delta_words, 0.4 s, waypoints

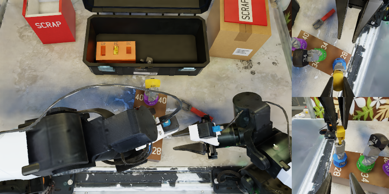R 94 565 93, -95 31 -8, -9 0 100, 26. L 4 516 83, 45 88 16, 32 1 -95, 15. Camera 721, 2 94 35, 100 -2 0

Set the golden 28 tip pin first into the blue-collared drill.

R right 0 tipaway 0 open 1 L right 2 down 9 tipaway 0 close 15
